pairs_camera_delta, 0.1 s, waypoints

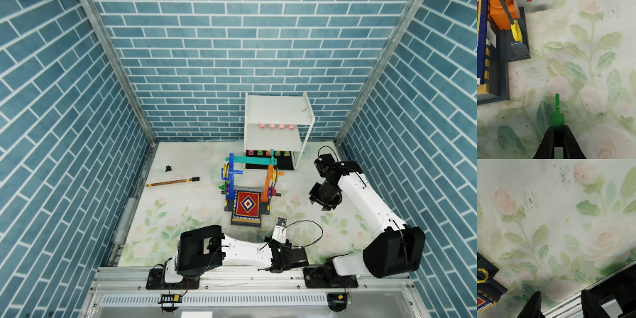R 324 188 797, 1 63 77, 77 49 -41, 40. L 159 327 817, 18 -7 98, 97 19 -17, 11. Camera 892, 0 -63 -78

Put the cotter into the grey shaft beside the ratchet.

R: position x=+0 y=+0 z=+0 rotation rx=+0.0 ry=-0.2 rz=-0.1 grip=+1 | L: position x=-1 y=+0 z=+1 rotation rx=+0.2 ry=-0.8 rz=-0.3 grip=-11
